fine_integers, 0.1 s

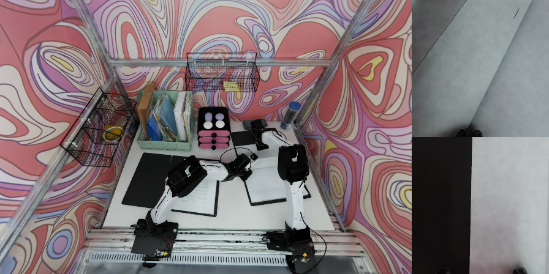R 529 -239 26, 43 -33 -84, -90 -22 -38, 43. L 339 -140 22, 47 -57 -68, -78 -63 -1, 2. Camera -143 38 891, 63 8 -77, 9 -100 -2
52875,-23922,2572,-22633,19439,-8811,4251,33936,-14028,2239,23426,-11272,10352,243

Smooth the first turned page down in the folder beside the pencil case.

50839,-24099,1612,-23415,19782,-7994,4372,33798,-13756,2169,23548,-11396,10143,161
